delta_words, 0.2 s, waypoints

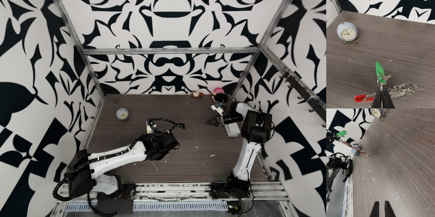R 296 755 486, -94 34 -1, 26 75 61, 9. L -62 672 367, -23 53 81, 96 1 27, 1. Camera 885, 0 78 62, 100 -1 0

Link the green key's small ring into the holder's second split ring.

R away 1 ccw 1 L right 0 tipright 1 close 1
